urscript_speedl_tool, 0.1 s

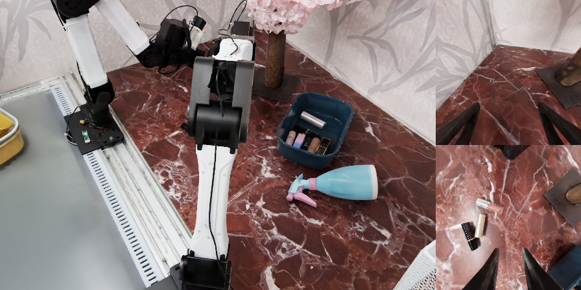R 26 632 789, -10 89 44, 92 -9 39, 39. L -41 648 1036, 58 40 71, 77 2 -64, 93. Camera 738, 0 72 70, 100 0 0

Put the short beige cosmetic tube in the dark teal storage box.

speedl(in_tool([0.000, -0.134, 0.079, 0.16, -0.08, 0.22]), a=5) # right
rq_move(144) # right
speedl(in_tool([0.000, 0.000, 0.000, 0.00, 0.00, 0.00]), a=5) # left
rq_move(0) # left
